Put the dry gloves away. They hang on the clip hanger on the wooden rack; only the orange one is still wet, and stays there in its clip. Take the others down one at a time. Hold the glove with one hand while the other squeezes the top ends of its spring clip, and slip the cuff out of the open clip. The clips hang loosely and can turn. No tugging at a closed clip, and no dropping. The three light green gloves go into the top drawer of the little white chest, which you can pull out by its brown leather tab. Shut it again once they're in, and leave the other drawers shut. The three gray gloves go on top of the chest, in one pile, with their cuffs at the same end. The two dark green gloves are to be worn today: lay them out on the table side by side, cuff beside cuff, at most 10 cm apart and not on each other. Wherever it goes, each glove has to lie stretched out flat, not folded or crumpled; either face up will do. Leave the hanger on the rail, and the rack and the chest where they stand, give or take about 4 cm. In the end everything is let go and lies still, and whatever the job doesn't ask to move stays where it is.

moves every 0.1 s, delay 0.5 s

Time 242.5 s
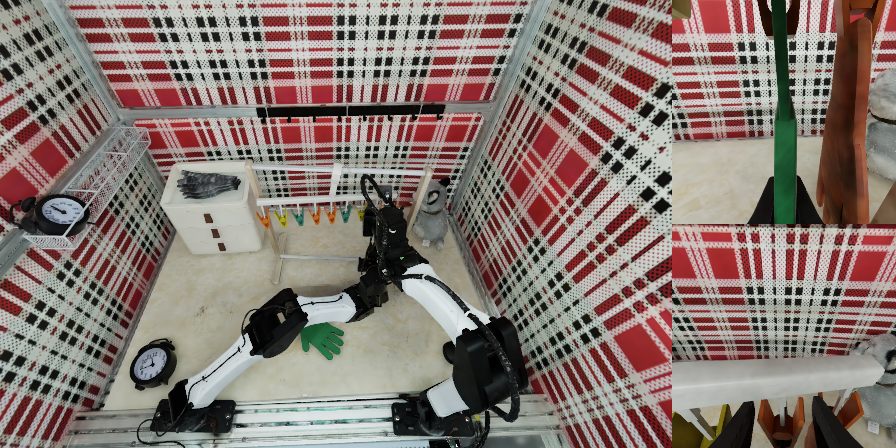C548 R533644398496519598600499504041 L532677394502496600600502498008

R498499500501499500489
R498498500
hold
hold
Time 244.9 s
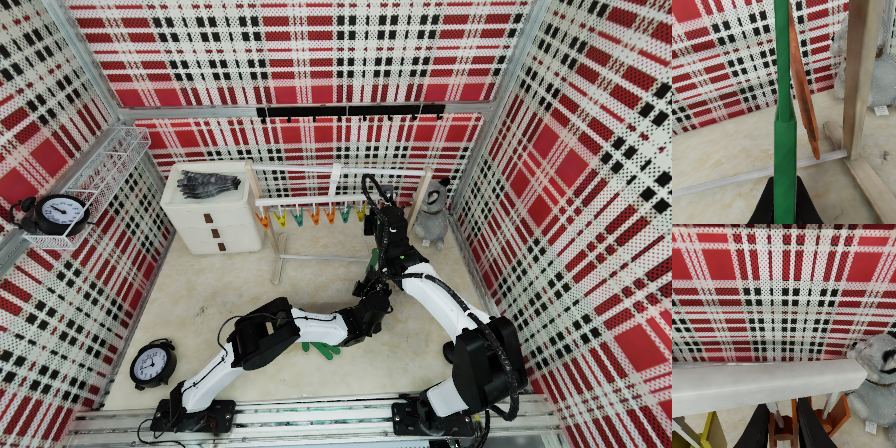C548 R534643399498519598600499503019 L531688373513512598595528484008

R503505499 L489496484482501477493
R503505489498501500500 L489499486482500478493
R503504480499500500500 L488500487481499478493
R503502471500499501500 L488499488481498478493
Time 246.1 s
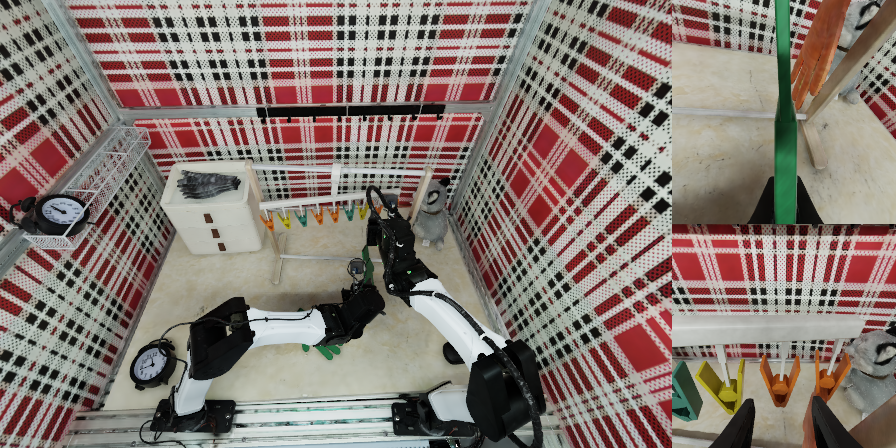C548 R534642387494516598600500506041 L526684362531541586593467482008

R519494469506502503500 L490494495479492480493
R523493471507503504500 L491492495480491480493
R526494472507504504500 L493490496480491480493
R528494472507505504500 L494489496480491480493
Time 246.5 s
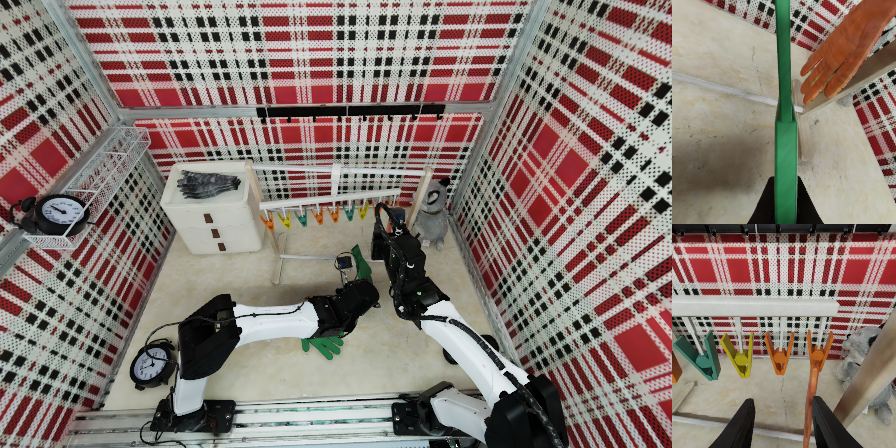C548 R537641376491512599600502508041 L524684361536550579585447495008

R528493472508505504500 L494489496480490481493
R528493471509506504500 L495490496479489481493
R528495471509506504500 L495492496479489482493
R518499481505504502500 L497497499481490484493
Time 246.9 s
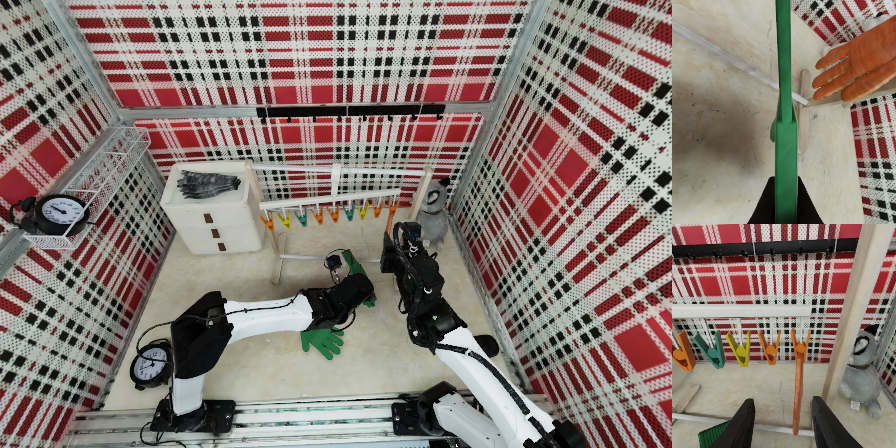C548 R543638366493504600600505507041 L521686361539558571574434514008

R510503492502502501500 L499502502482490487493
R502508500 L504512506487492493493
R500511503 L508520508491495498493
R499510502 L507530507493497502493
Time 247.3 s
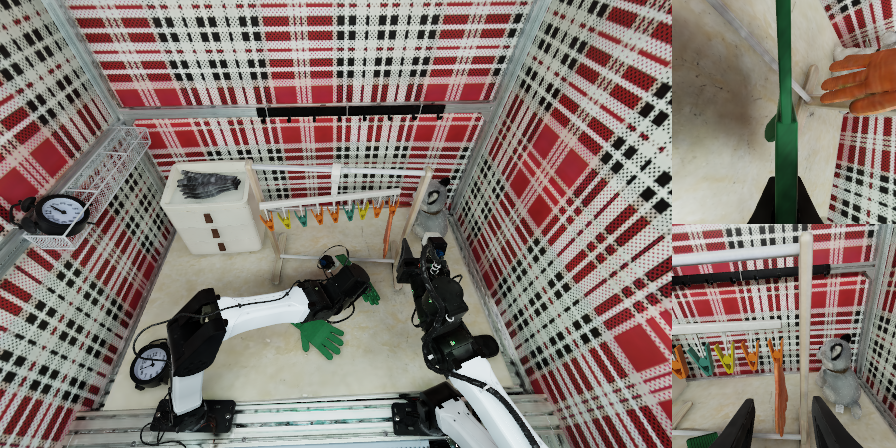C548 R552633356499492600600509502041 L521686362543564563559427535008

R499510502 L502534504494498505493
R499508502 L500527504495498505493
R499505501 L501518505497498503493
R500502501 L501514504498498503493
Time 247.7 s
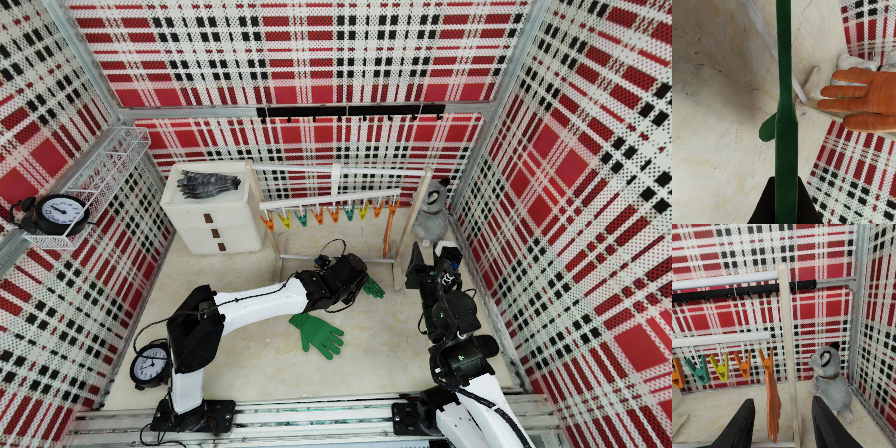C548 R555630353502487599599510500041 L523685365546566559546425548008

L499513502498499503493
L498514502498499503493
L498515502498499503493
L499516503498499503493
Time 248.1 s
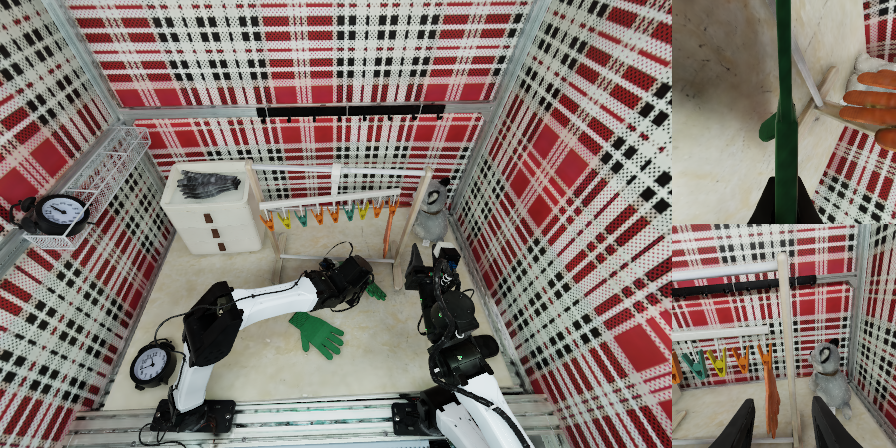C548 R555633353502489599600510499041 L524693366543570557548429551008

L499516503498499503493
L499512502498499503493
L498509501499499502493
L498506500
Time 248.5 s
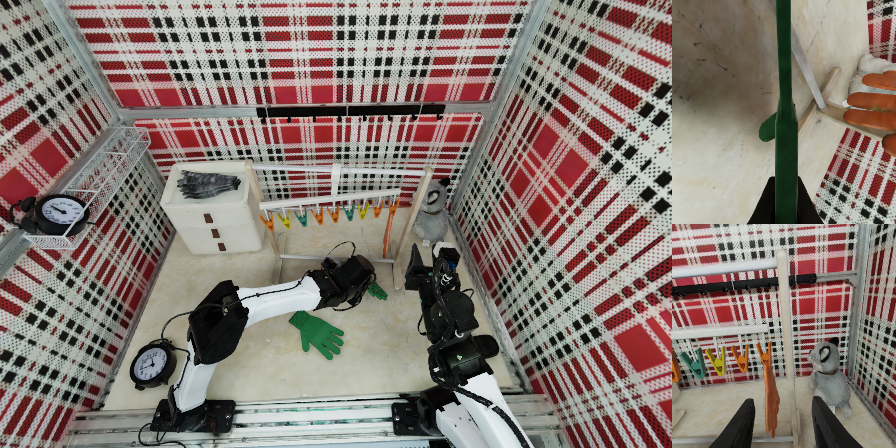C548 R555633353502489599600510499041 L525695367543571556548430552008

L497507499
L497507499
L497507500
L497507499
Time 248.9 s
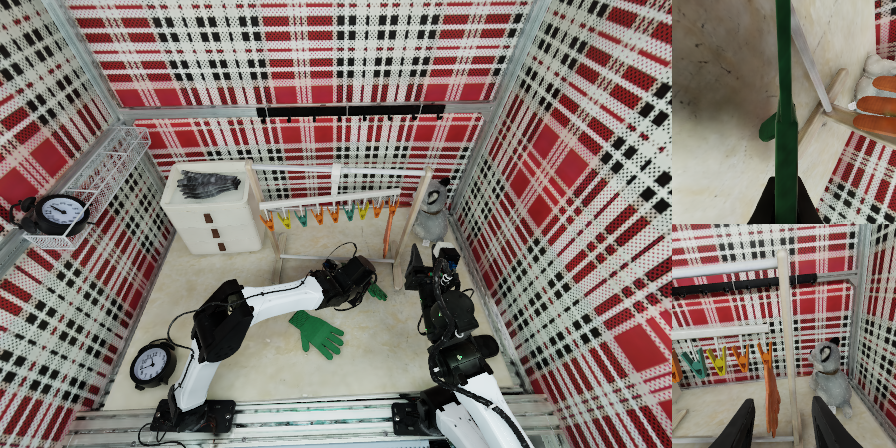C548 R555633353501489599600510500041 L525697368542572556549430553008

L497507499
L497506500
L497505500
L497503500
L497503500
L498502500
L498501500
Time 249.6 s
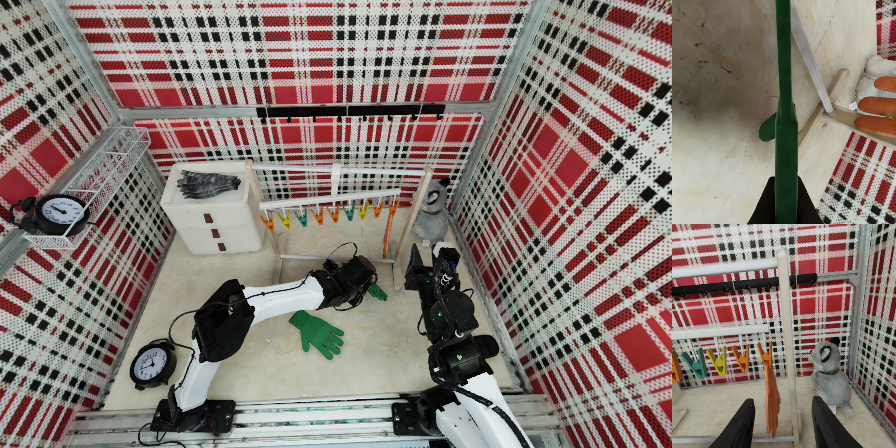C548 R555633353501490599600510500041 L525698368542572555549431553008

L498501500
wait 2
L491505496498500502493
L483508492497499504493
L478510489497499504493
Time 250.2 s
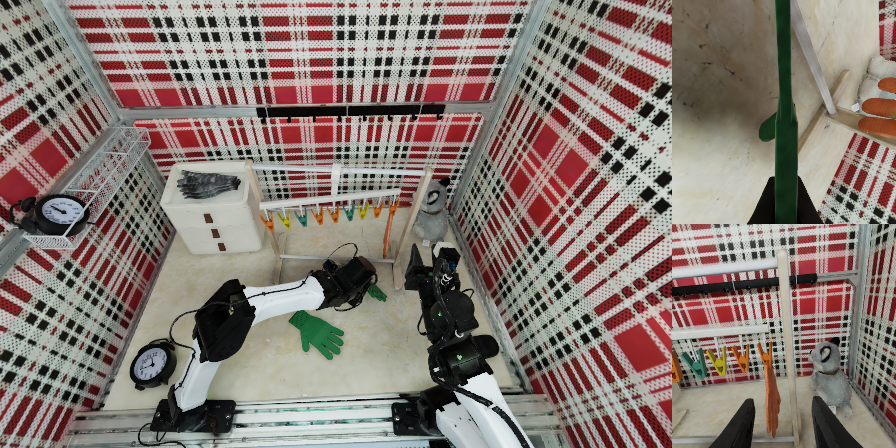C548 R555633353501489599599510500041 L525698368541573555549431553008

L477503488498499504493
L481502490498500503493
L484499493498500502493
L489489495
L490484495501500498493
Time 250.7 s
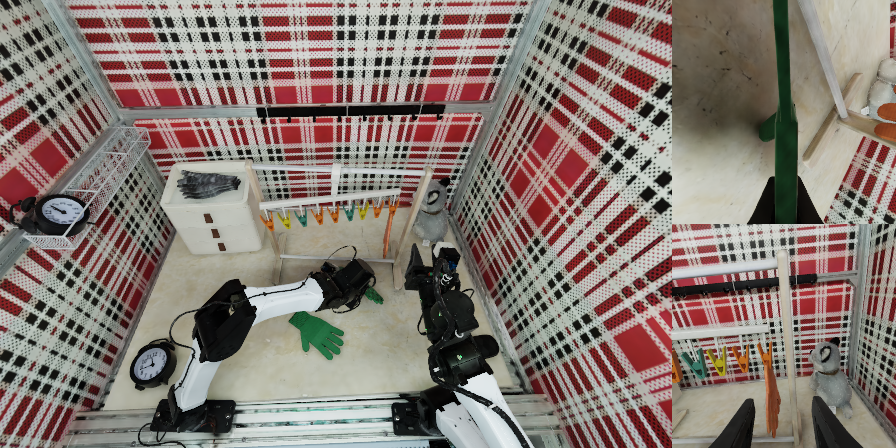C548 R555633353501489599599510500041 L522702367538575555551434555008

L494481496
L495483497501500498493
L495484497
L493485496
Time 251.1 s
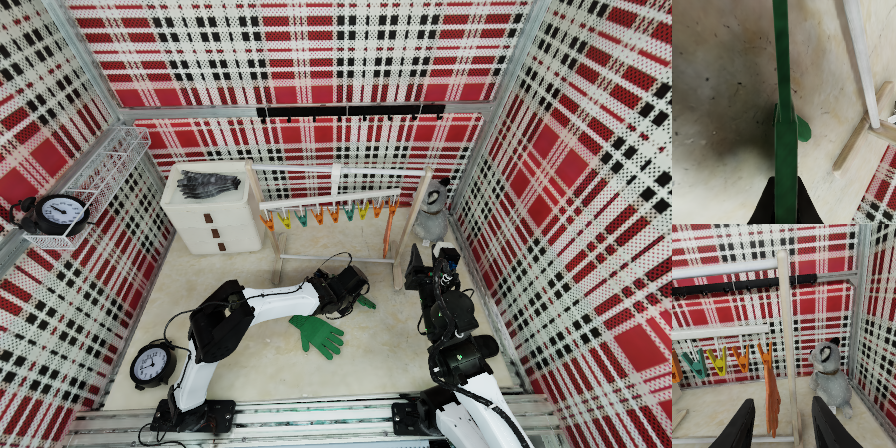C548 R555633353501489599599510500041 L515709363532580551555440558008

L492486496500500499493
L492487496
L494487498
L495487498
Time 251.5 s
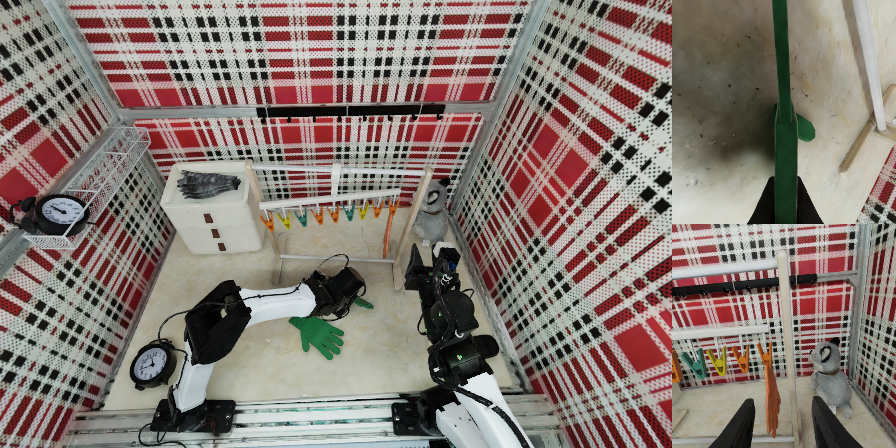C548 R555633353501489599599510500041 L513708362532580551555441559008

L497487498
L498487498
L498487498
L500487499
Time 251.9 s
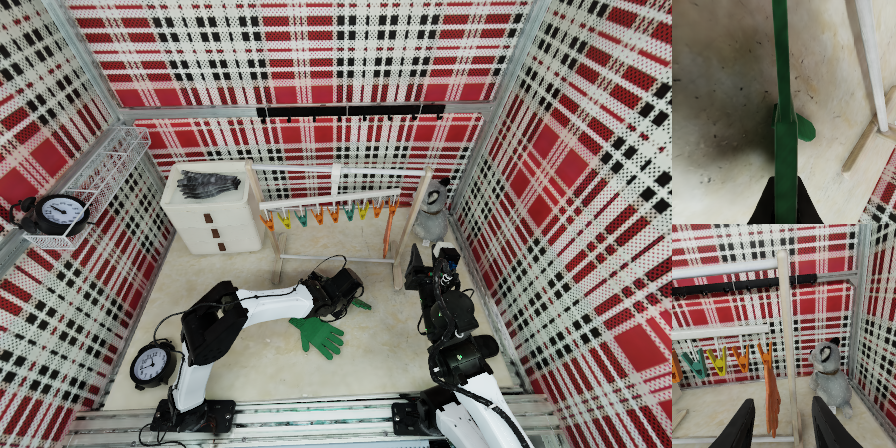C548 R555633353501489599599510500041 L511708361531580551555441559008

L502488500
L503493500
L503497499
L502499499
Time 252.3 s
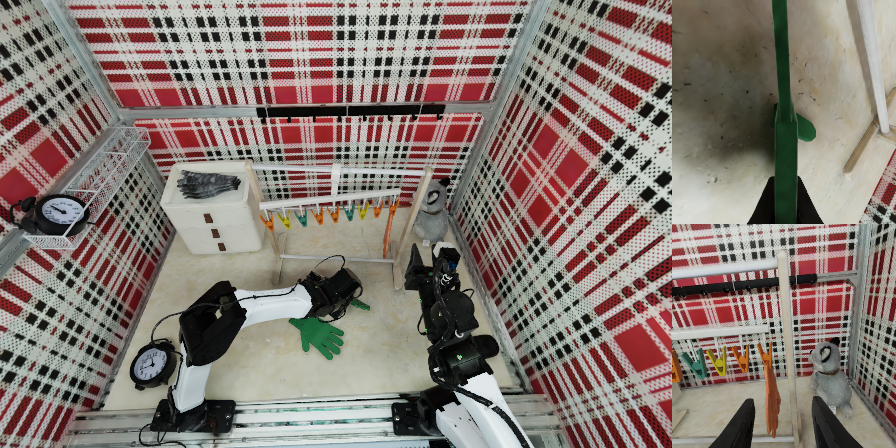C548 R555633353501489599599510500041 L510708361530581551556442559008

L502500500
L502499500
hold
hold
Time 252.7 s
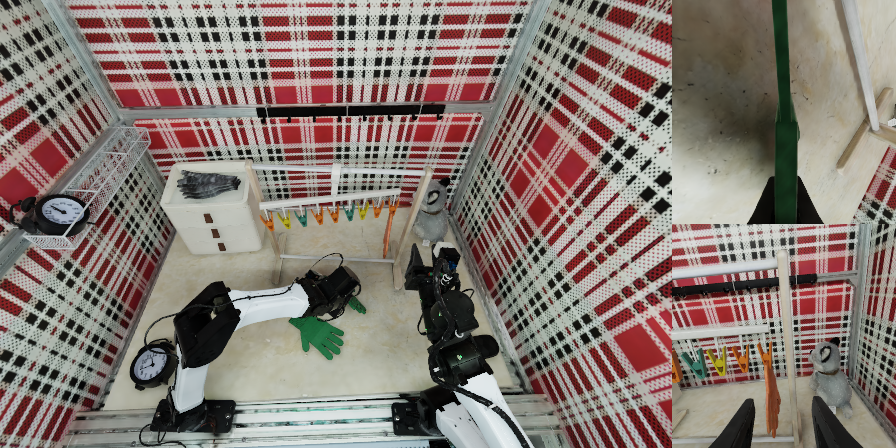C548 R555633353501489599599510500041 L510705361531580551555441559008

L503497503500500500525
L506494505500500500525
L506494505500500500519
L505497504
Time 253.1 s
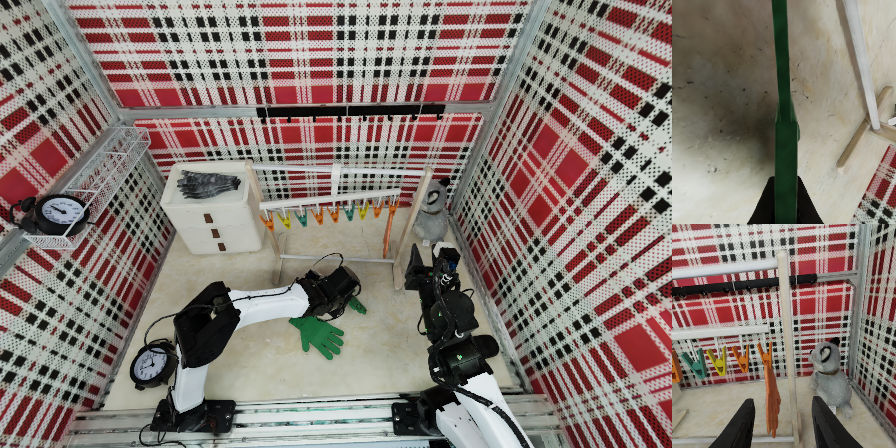C548 R555633353501489599599510500041 L510705361532580551555441559008

L501504502
L499506501
L500506501
L500506501
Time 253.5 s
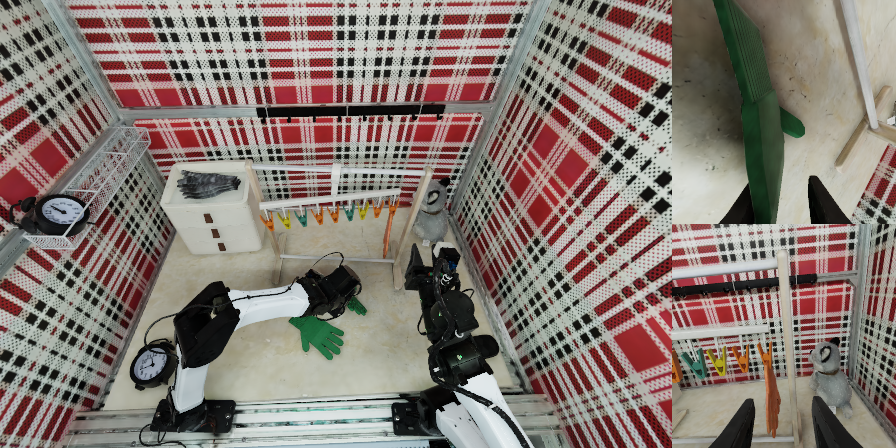C548 R555633353501489599599510500041 L511703362533579551554440558031

L500505502
L501505502
L500506501
L500507500
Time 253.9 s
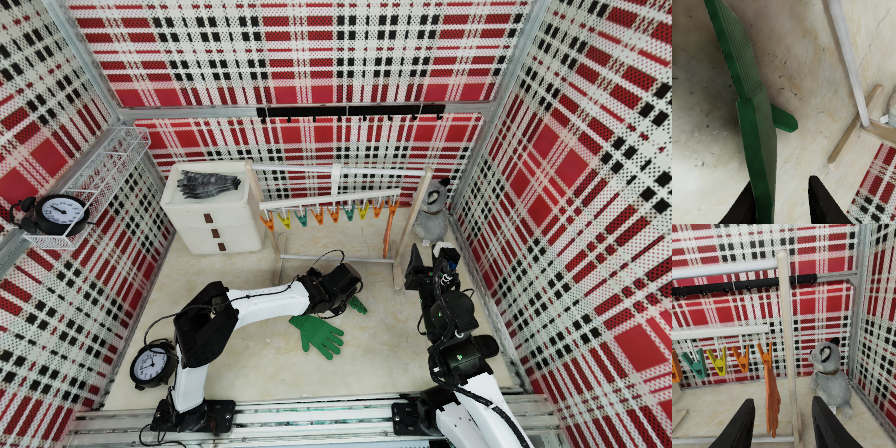C548 R555633353501489599599510500041 L511703362533579551554440559031

L499506499
L499504499
hold
hold
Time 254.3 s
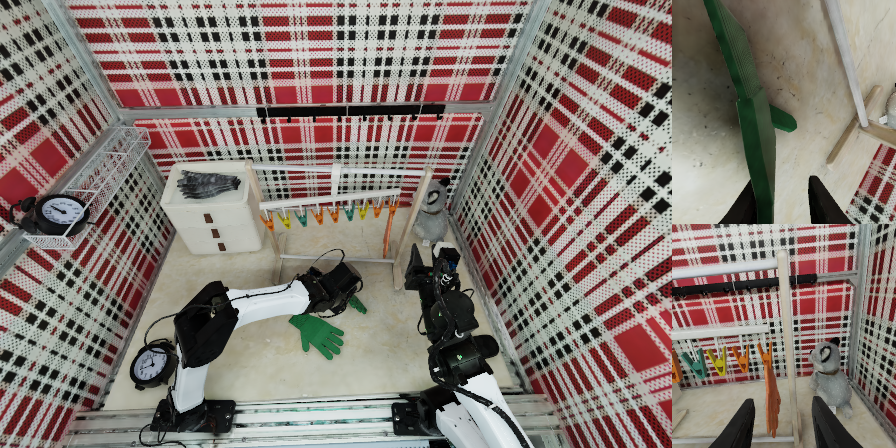C548 R555633353501489599599510500041 L511702362533579551554440559031

hold
L496493494501501499500
L492484490502501498500
L488475485503501496500
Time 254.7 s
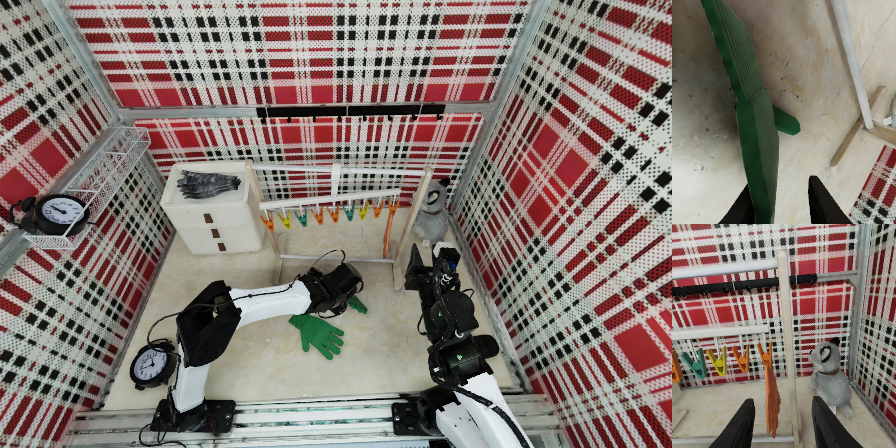C548 R555633353501489599599510500041 L511704362532580551555440559031

L489461482504502493500
L490450482506502491500
L490449481506502490500
L489452478506503491500
L488456476506503491500
L488455476506503490500
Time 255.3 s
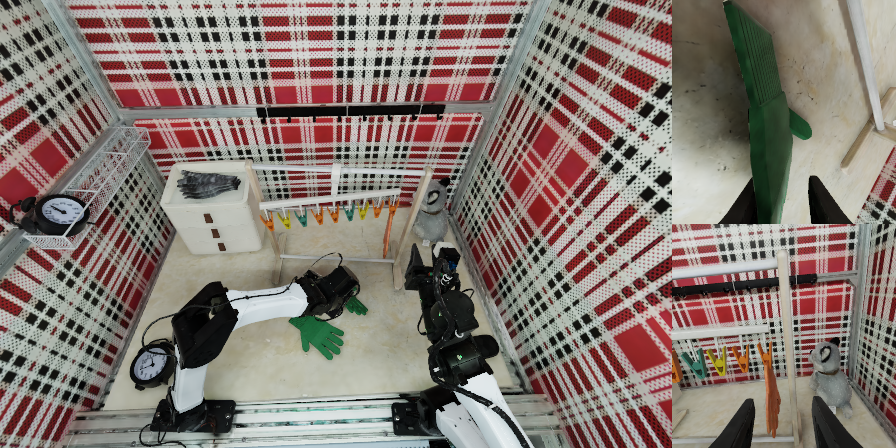C548 R555633353501489599599510500041 L507703359531580550555441559031

L488453476507503489500
L489448477508503488500
L490445478508503487500
L494460484506502490500
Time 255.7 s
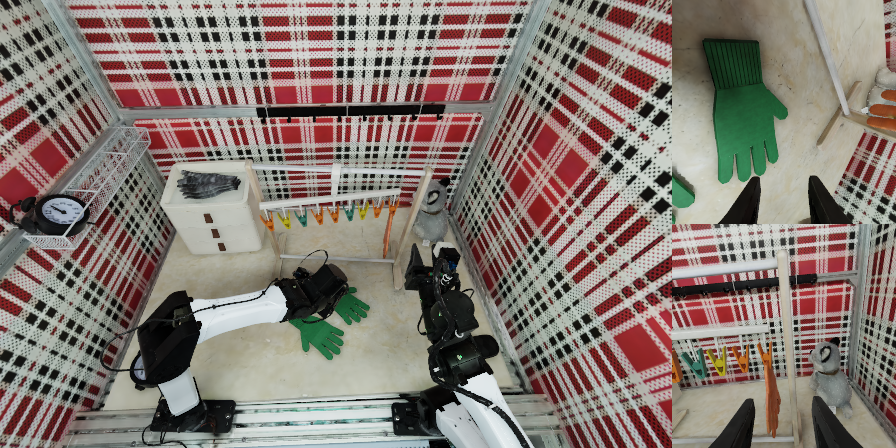C548 R555633353501489599599510500041 L503689354539575554551434555031

L496477490504501494500
L498494494
L498499495
L499497495
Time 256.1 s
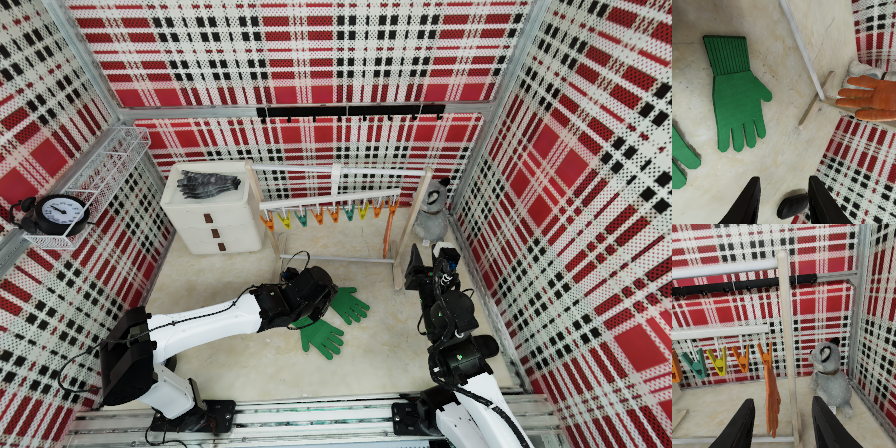C548 R555633353501489599599510500041 L500675348548566558545425548032

L499496496
L499495497
L499493499
L499492500
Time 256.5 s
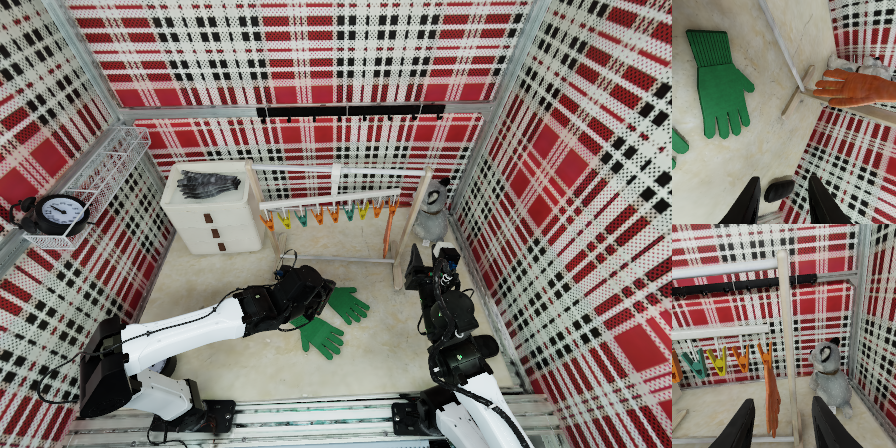C548 R555633353501489599599510500041 L499670346551563559543422546032

L500494501
L501498501
hold
hold
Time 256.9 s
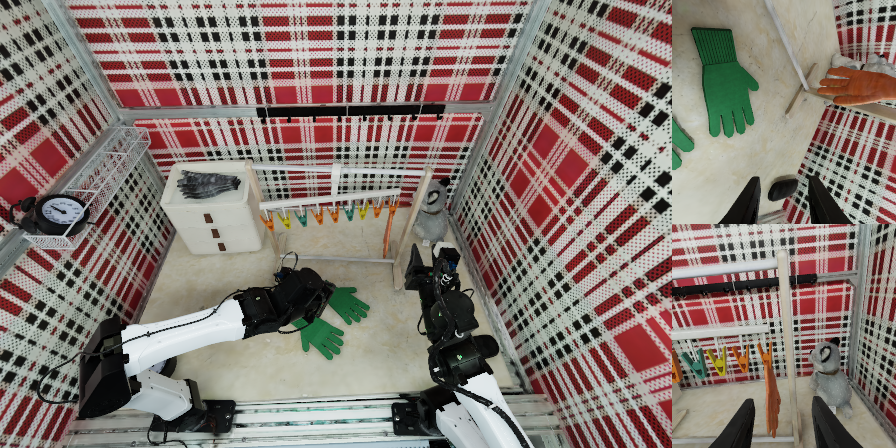C548 R555633353501489599599510500041 L499671345551563558543422546032

hold
hold
hold
hold
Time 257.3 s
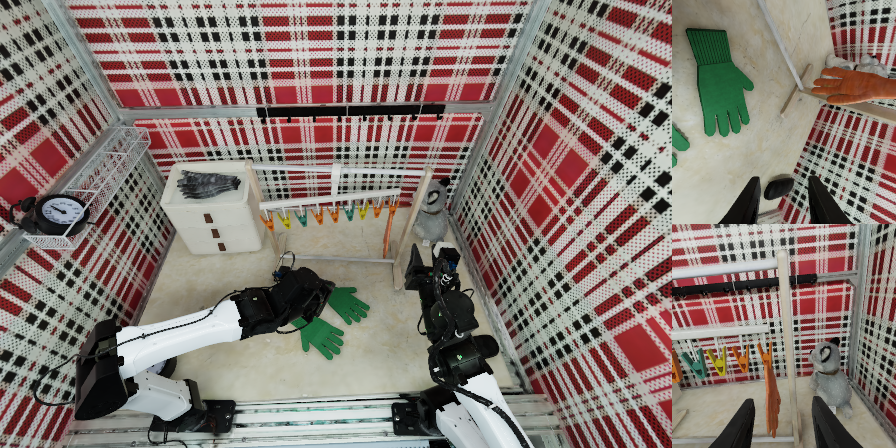C548 R555633353501489599599510500041 L499669345552561559542421545032

hold
hold
hold
hold
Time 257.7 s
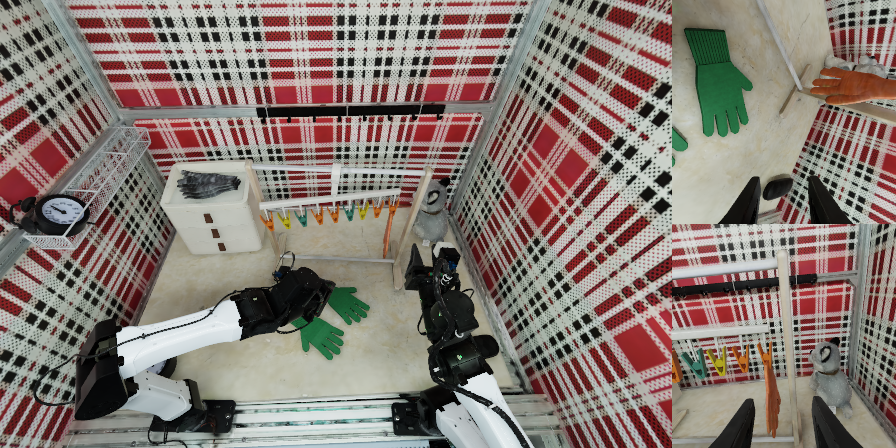C548 R555633353501489599599510500041 L499669345552561560541421545032

hold
hold
hold
hold
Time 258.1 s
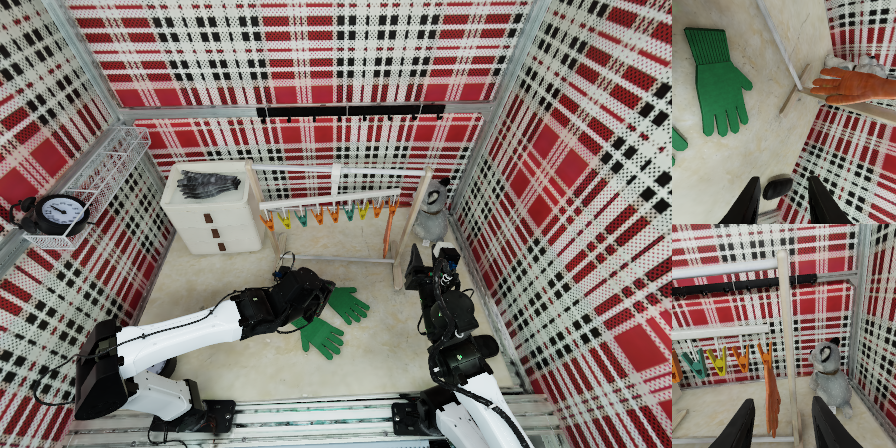C548 R555633353501489599599510500041 L499669345552561560541421545032

done
